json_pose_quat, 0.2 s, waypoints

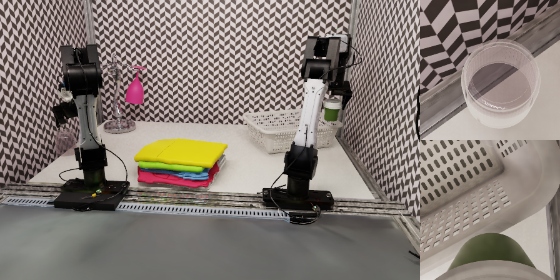R 402 -469 193, 24 -5 -97, -13 -99 2, 67. L 255 491 145, 39 56 -73, 81 -59 -1, 88. Camera -955 -148 541, 93 10 -34, 10 -99 0
{"right": {"position": [0.402, -0.469, 0.193], "rotation": [0.016, 0.991, -0.063, 0.120], "gripper": 0.067}, "left": {"position": [0.255, 0.491, 0.145], "rotation": [0.172, -0.830, -0.421, -0.323], "gripper": 0.088}}

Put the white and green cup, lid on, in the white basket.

{"right": {"position": [0.433, -0.456, 0.183], "rotation": [0.000, 0.993, -0.019, 0.119], "gripper": 0.066}, "left": {"rotation": [0.172, -0.830, -0.421, -0.322], "gripper": 0.089}}
